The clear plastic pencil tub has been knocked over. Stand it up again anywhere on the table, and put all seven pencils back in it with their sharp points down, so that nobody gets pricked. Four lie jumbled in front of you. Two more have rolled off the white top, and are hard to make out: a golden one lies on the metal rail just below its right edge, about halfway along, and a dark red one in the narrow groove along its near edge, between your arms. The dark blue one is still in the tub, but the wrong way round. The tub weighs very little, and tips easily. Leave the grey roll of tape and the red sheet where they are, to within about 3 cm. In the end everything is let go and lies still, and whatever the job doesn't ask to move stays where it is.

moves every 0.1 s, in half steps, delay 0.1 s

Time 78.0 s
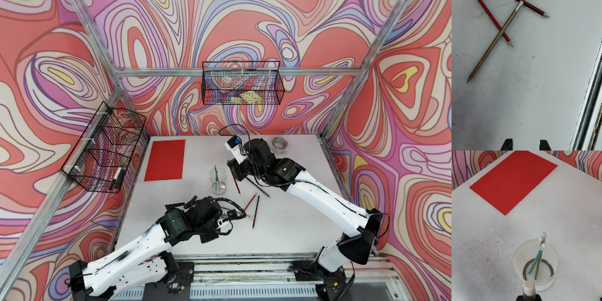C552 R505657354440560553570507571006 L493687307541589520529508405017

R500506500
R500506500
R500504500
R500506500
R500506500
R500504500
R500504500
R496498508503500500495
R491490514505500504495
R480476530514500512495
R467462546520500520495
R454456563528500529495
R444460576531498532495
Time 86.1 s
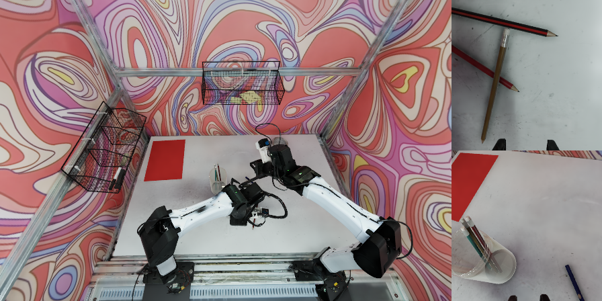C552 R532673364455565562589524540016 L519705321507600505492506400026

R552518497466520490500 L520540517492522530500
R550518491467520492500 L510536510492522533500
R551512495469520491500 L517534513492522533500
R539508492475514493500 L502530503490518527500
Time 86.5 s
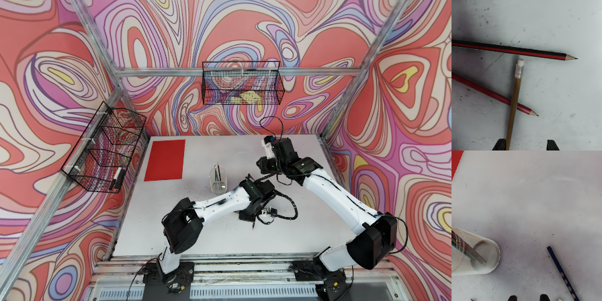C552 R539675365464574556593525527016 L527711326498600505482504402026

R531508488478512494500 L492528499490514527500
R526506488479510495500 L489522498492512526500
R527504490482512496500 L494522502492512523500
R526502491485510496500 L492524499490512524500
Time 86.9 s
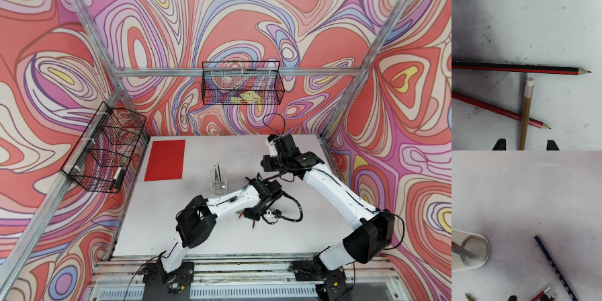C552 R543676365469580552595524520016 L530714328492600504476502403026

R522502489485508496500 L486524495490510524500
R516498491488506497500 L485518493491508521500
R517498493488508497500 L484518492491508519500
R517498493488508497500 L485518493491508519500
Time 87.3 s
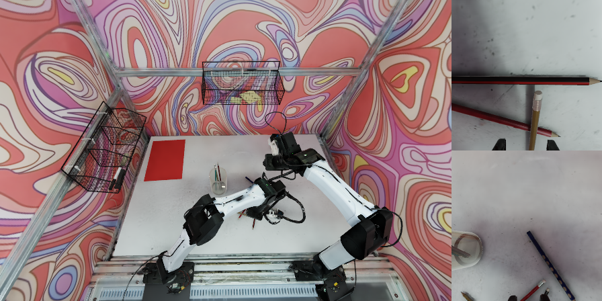C552 R546677365471582549596524516016 L531716329487599503472500404026

R519498491488508497500 L489520495493508520500
R516498491490506497500 L487518492491506519500
R512498489492504499500 L482516489490504517500
R507496490494504499500 L475512486492504516500
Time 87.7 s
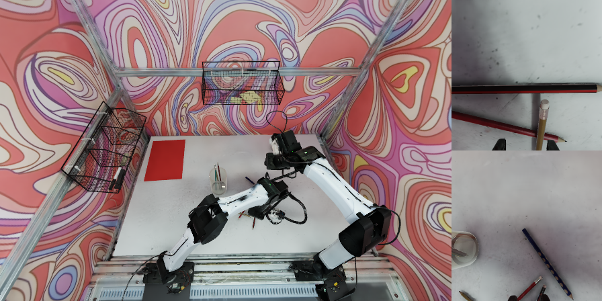C552 R547677365473584547596523514016 L533717329484599503470499405026

R505494489494504499500 L477508489492502513500
R504494492 L477508489492502513500
R504494492 L477508489492502513500
R502494493 L481510491494502512500
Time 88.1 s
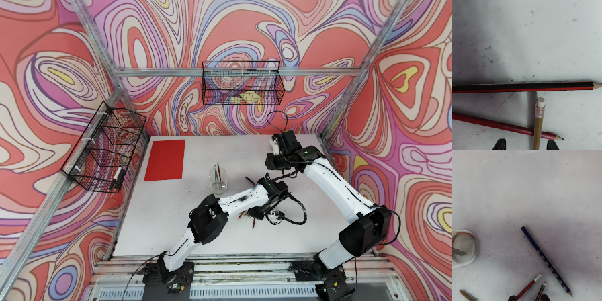C552 R548677365473585546596523512016 L531717329482598502470497405026

R502498493 L486508495496502508500
R501500494 L492504496
hold
hold
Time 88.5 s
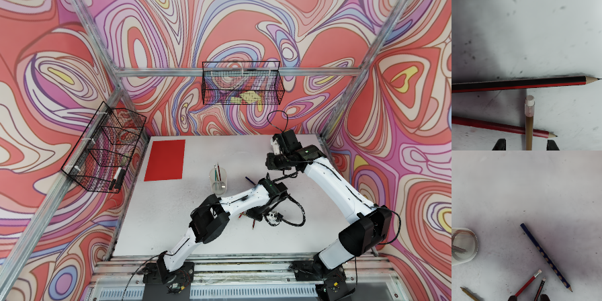C552 R548677364474586545597523511016 L530719328478598500469494405026

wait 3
L500502500
L500506500
L500516500
L500524500
L502532499
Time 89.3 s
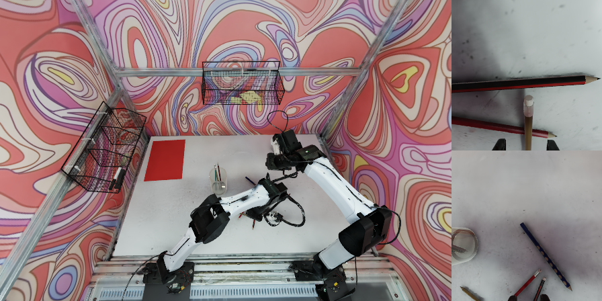C552 R548677364474586545597523511016 L529720328478598500469493405026

L503534500
L506530501
L506528501
L506528501
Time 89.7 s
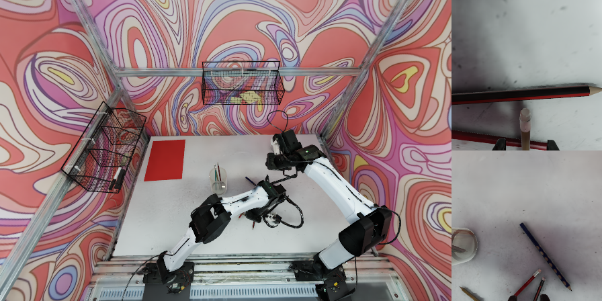C552 R548677364474586545597523511016 L529723328478598500469493405026

L503530500
L503530500
L503530500
L503526500
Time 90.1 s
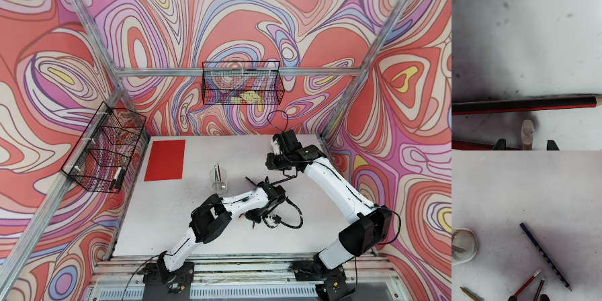C552 R548677364474586545597523511016 L529725328479598501469494405026

L502524499
L502520499
L502518499
L502516499
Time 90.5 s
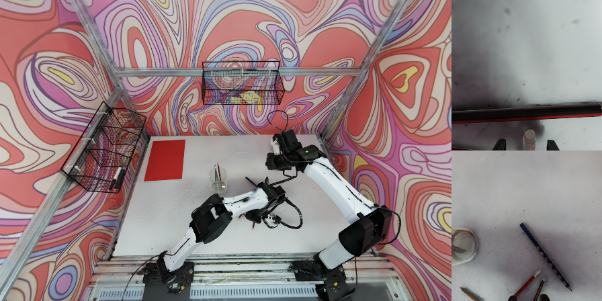C552 R548677364474585545597523511016 L530726328479598501469494405026

L499516498
L499514498
L499510498
hold
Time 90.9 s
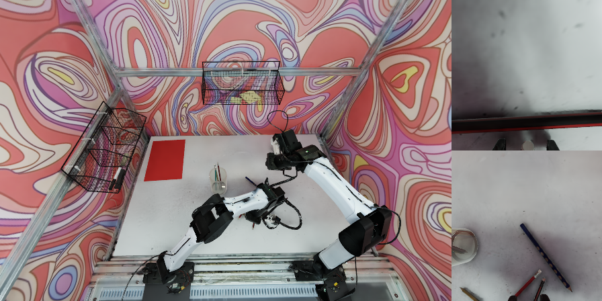C552 R548676364474585545597523511016 L529728328478598501469494405026

hold
hold
R500500500500498500510 L503500500500498500475
R500500500500500500510 L502500499500500500475
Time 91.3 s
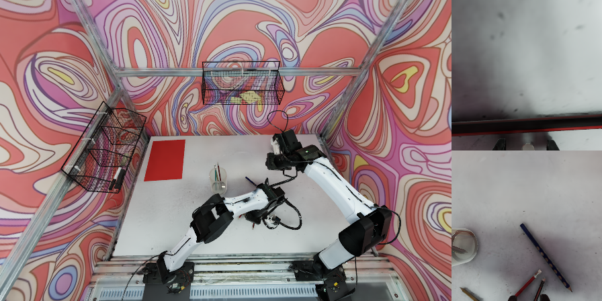C552 R548676364474585545597523511019 L529728328478598502469495405010

R500500500500500500506 L499500498498498501491
L499500498498498501495
L500500497498500501495
L500500497498500501495
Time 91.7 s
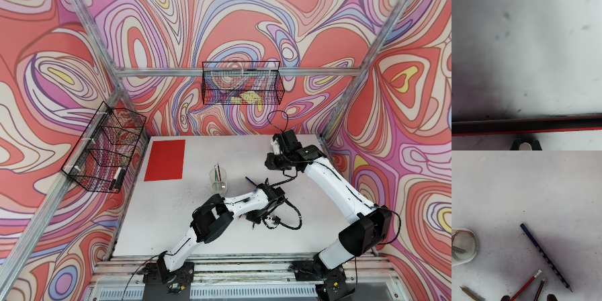C552 R548676364474585545597523511025 L529728328478598502469495405006

L499494498
L499488498
L499472498
L497458500499498498495
R499506498497500500500 L491440501500494493495
R499512496494502499500 L482426503502490489495
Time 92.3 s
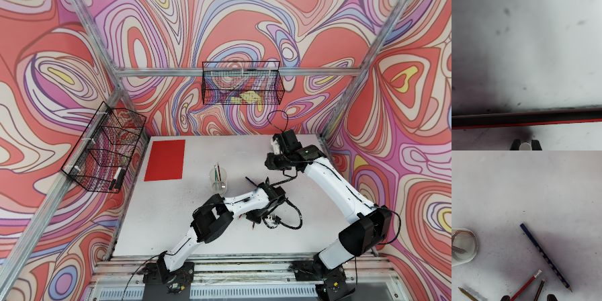C552 R548676364474585545597523511025 L529726328477597501469493405006

R498524494488504497500 L470410507504482478495
R499536491482506496500 L459394512509474469495
R499550486475508493500 L452390523511466460495
R501562477471508491500 L458396531513462453495
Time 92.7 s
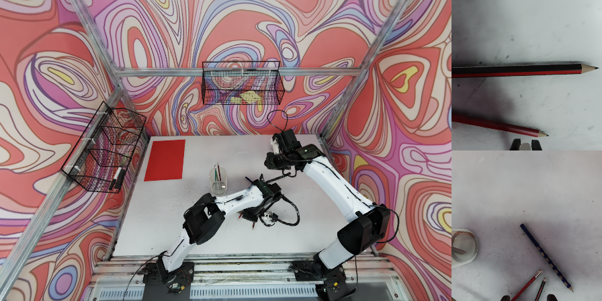C552 R548678365475587543597523508025 L522716328484599500477496403006

R499564471469510491500 L462404533512462452495
R496562468470510492500 L464410532512462452495
R495560466470510492500 L468410534513462451495
R495560466470510490500 L468408534513460451495
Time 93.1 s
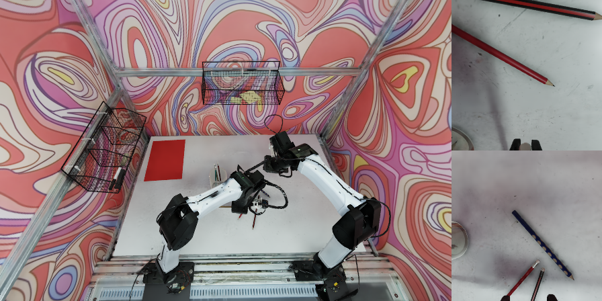C552 R547685362479592534598522501025 L513705333503600503496503400006

R496564464467510489500 L468406534513460451495
R496566464467510489500 L468406534513462451495
R499564461467510489500 L468406534513462451495
R498560460469510491500 L466406532513462451495
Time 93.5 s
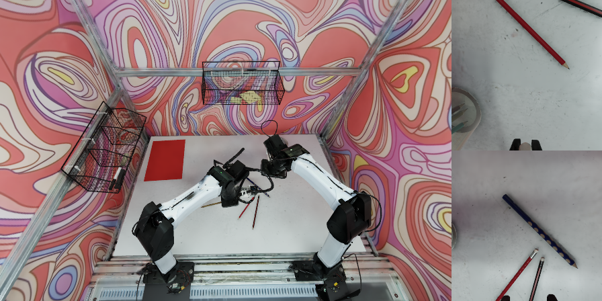C552 R546692358484596523598518495025 L505694337520598509517505402006

R497560458467510489500 L465406533512462449495
R495562456467510489500 L465406533512464449495
R495564456467510489500 L465406533513464451495
R497562455466510490500 L466404532515464449495
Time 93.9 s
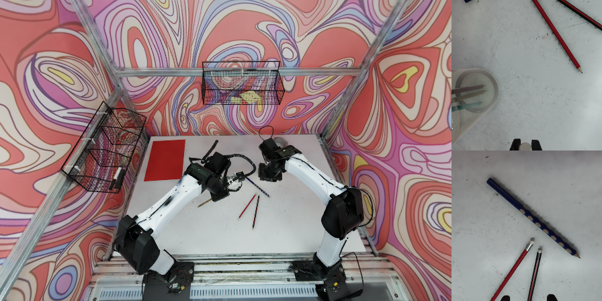C552 R545699355488598513598513489025 L497683343536592518537503407006

R497560455466510490500 L465404530515466449495
R497562452463510490500 L465402530516466451495
R495560452464510492500 L464400532518466450495
R495558452464510492500 L465400530518466450495
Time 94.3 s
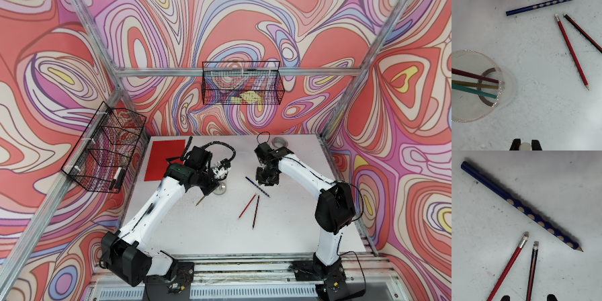C552 R544706352492600503598508483025 L489673348548583529555497417006

R496552451466510490500 L466402528517468453495
R497548452469508491500 L472408526518472457495
R497542455471508491500 L478416521517476463495
R501530460475506493500 L489430515516484471495
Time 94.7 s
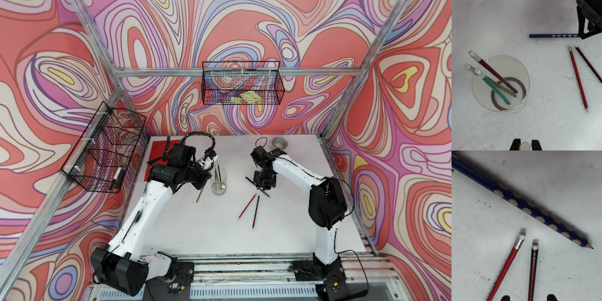C552 R542712349494600494597504478025 L482664351555574539568488427006

R502526462475504493500 L491434514518488474495
R502524462478504494500 L489436513518490477495
R502524462478504494500 L488434514521488477495
R503526460477504492500 L488434511520490480495
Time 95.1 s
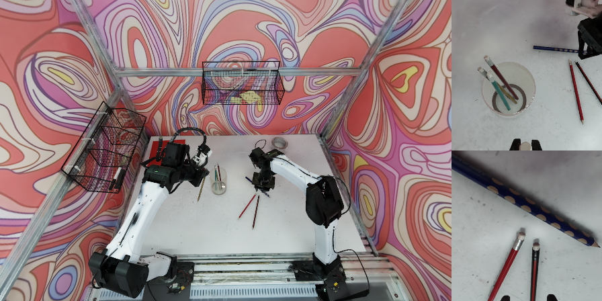C552 R541714349495599491597503476025 L479662353557570543571483432006

R505526459477502492500 L491434509521490482495
R506524461478502494500 L493440508521492485495
R506520464480502493500 L491440509521492485495
R505520462480502493500 L490440510521492485495
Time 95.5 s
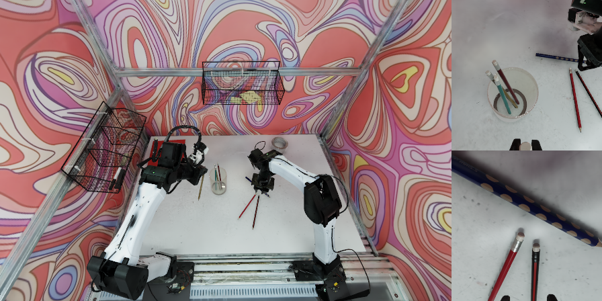C552 R541715348495599488597502475025 L478659354558567546573481435006

R505522462480502493500 L489440508521492485495
R506520464480502493500 L492444506521496487495
R506516464481500494500 L497446502520498490495
R507514465481500494500 L500450503520498490495
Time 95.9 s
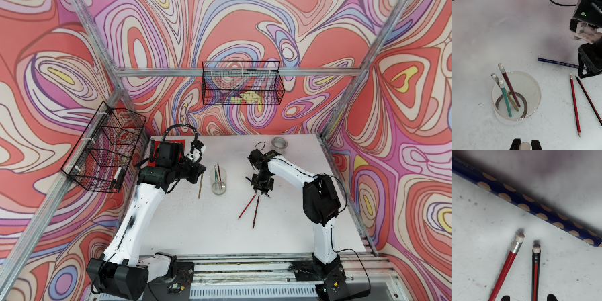C552 R541716347495599486597501474025 L477658355559565547575479437006

R507512465482500493500 L500450503520498490495
R508512467482500493500 L500450503521500492495
R508512470485500493500 L498450501520500493495
R506506478489500495500 L498458501518500494495
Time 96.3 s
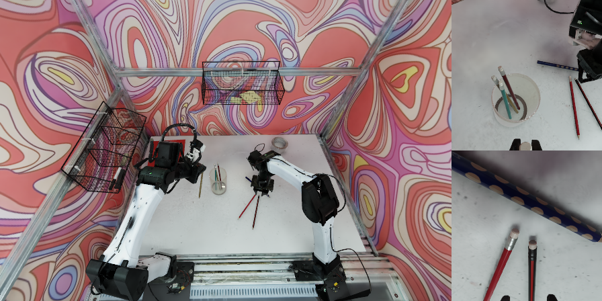C552 R541717345497598481597498474025 L477655355560563550574479436006

R503502488 L500472503512500496495
R502502493 L499486506506500498495
L499498506
hold
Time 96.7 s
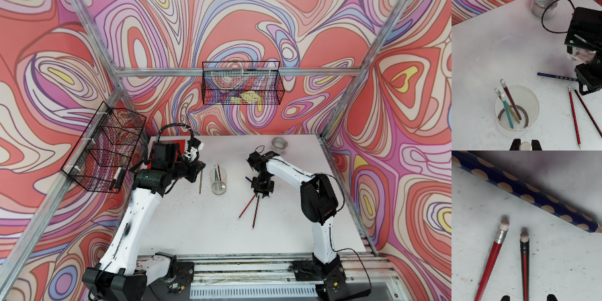C552 R542717343498598479597496474025 L477651355561559553574482435006

hold
hold
R501502502501500502492 L505494511502500499495
R500504503501500502492 L511488519505500496495
R500508503501500502495 L527474540513500491495
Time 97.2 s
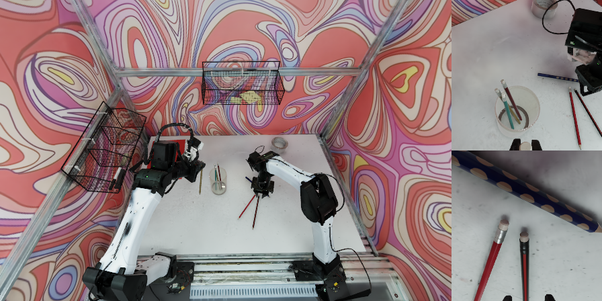C552 R542717343498598479597496474018 L477651356561558554574481435006

R500510503 L540462558519500486495
R500510503 L533464548516500488495
R500512503 L538464556519500489495
R498514504 L543462563522500486495
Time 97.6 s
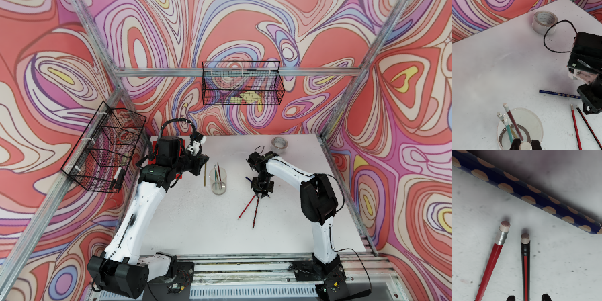C552 R542718343498598479597496474018 L481649363564552557574481435006

R500514503 L542466558521500487495
R500516503 L541478559517498490495
R500518503 L536482560517498493495
R500522503 L530494552514496495495
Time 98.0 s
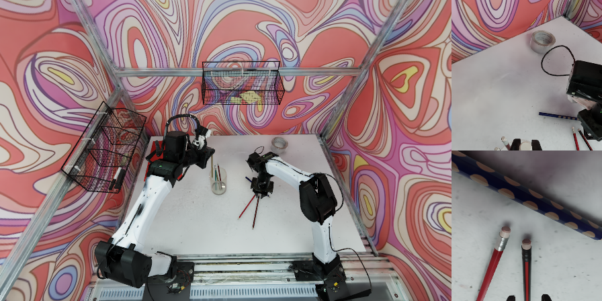C552 R541719343498598479597496474018 L487647372567544560572482433006

R498524504 L525508544510496497495
R500524503 L514532527507496500495
R498522504 L509556513506496501495
R498520504 L507586502
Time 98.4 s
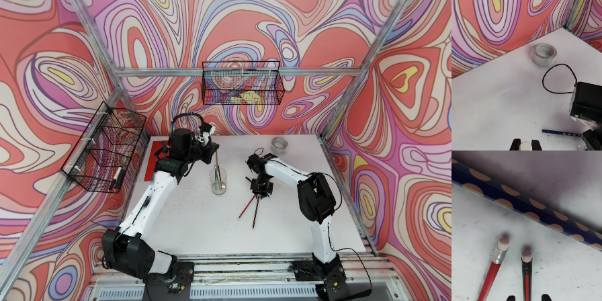C552 R542722343498598478597496474018 L490650376568541561571483432006

R498518504 L505592496
R500514503 L504560495507496500495
R500514503 L504546495510496497495
R500512503 L504544492513496498495
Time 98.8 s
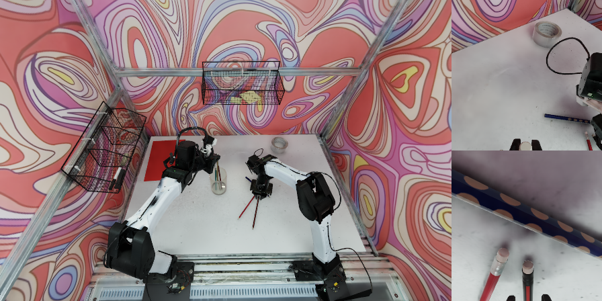C552 R541724343498598479597496474018 L491667375567544560572481433006

R500512503 L504542492512498499495
R500512500 L504544492510498500495
R501512502 L504536495512498499495
R500512500 L504538495510498500495
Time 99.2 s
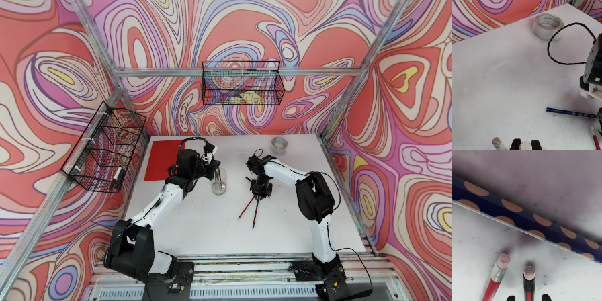C552 R541725344498598479597496474018 L491676373567542560572482433006

R500510500 L504534495507496500495
R500508500 L503528498506496501495
R501508502 L503526500
R501508502 L502530499
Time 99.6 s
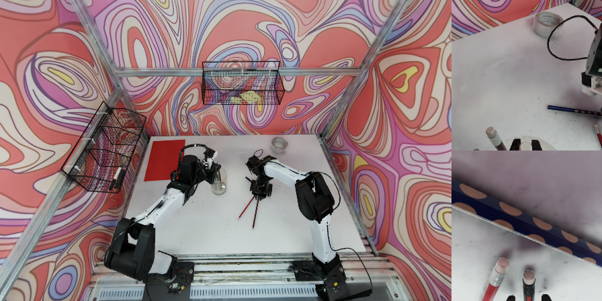C552 R541726344498598479597497474018 L491679372568540562572483432006

R500508500 L502534499
R500506500 L500536497
R501504502 L502530499
L500530497
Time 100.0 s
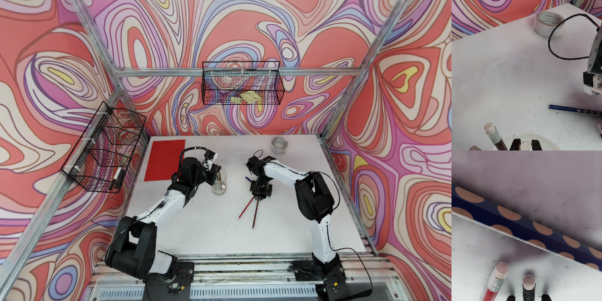C552 R541727344498598479597497474018 L491682372568540562572484432006

R501502502 L502532496
L502532496
L502528496
L500522497
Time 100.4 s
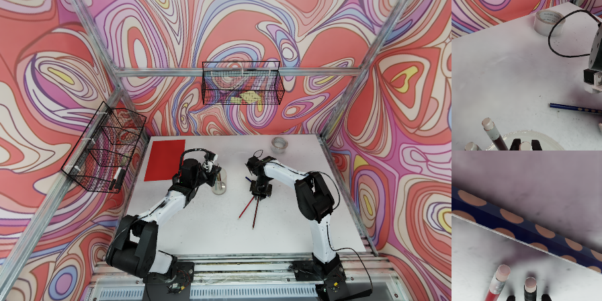C552 R541727344498598479597497474018 L492683372568539562572484432006

L500520497
L500522497
L500522497
L500520497
